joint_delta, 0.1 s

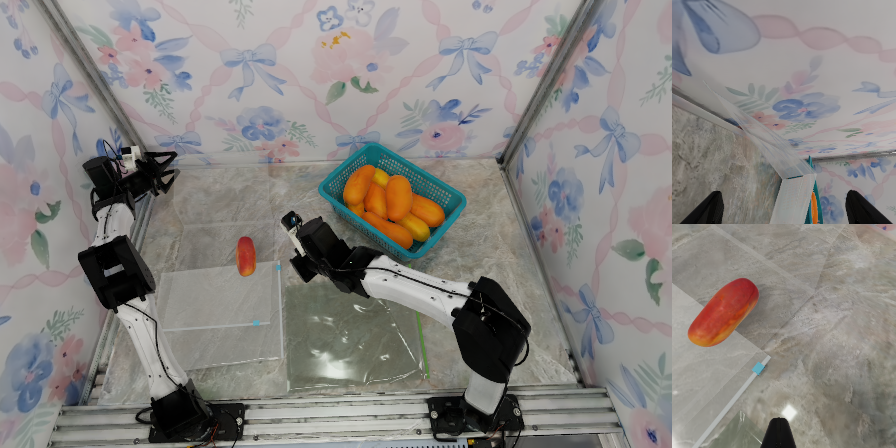R joints 50 105 78 -15 7 4, 342 79 151, 56 50 -66, 67 -74 1, 0. L joints 26 153 129 3 66 -59, 641 445 147, 74 -66 -13, -6 -25 97, 74. Camera -85 -2 918, 55 -1 -84, -3 -100 -1

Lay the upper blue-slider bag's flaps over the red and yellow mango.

L492534542572583471493
